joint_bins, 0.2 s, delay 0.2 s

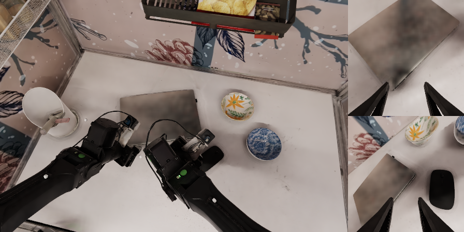R joints 54 115 82 -29 41 77, 369 1 98, 72 -10 -68, -44 -83 -34, 45. L joints -14 86 42 -11 6 8, 343 193 57, 51 -25 -82, -42 -91 1, 66. Camera 148 0 758, 42 9 -90, 21 -98 0

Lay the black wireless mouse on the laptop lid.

126 132 130 115 133 132 233 130 112 128 116 115 114 118
